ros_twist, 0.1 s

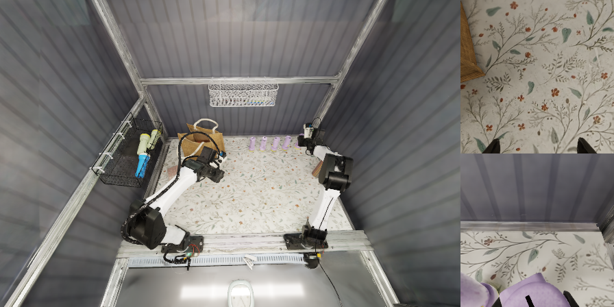R 598 -434 130, 87 -2 -50, -1 -100 2, 35. L 306 128 169, 40 -32 -86, -63 -77 0, 55. Camera -133 62 875, 63 0 -77, -2 -100 -1

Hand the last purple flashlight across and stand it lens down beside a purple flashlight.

right_twist: {linear: {x: 0.004, y: 0.002, z: 0.008}, angular: {x: -0.01, y: -0.02, z: 0.03}}
right_gripper: {position: 0.019}
left_twist: {linear: {x: -0.002, y: 0.000, z: 0.004}, angular: {x: 0.00, y: 0.00, z: 0.00}}
left_gripper: {position: 0.054}
